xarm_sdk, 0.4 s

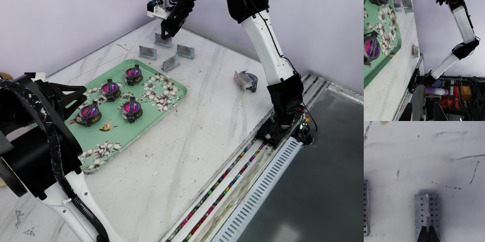R 568 -385 46, 51 14 -85, 30 -95 3, 2. L 370 116 197, -9 -97 -20, -12 -19 97, 18. Camera -127 331 648, 43 -51 -75, -76 -65 1
right.set_servo_cartesian([567.9, -385.3, 45.6, 178.3, -31.5, 18.4])
right.set_gripper_position(20)
left.set_servo_cartesian([369.6, 115.8, 196.8, 101.8, -5.5, -6.6])
left.set_gripper_position(163)

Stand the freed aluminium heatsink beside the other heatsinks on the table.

right.set_servo_cartesian([558.8, -384.6, 36.6, 179.7, -29.3, 17.8])
right.set_gripper_position(0)
left.set_servo_cartesian([369.1, 115.3, 194.8, 102.0, -5.3, -6.7])
left.set_gripper_position(164)
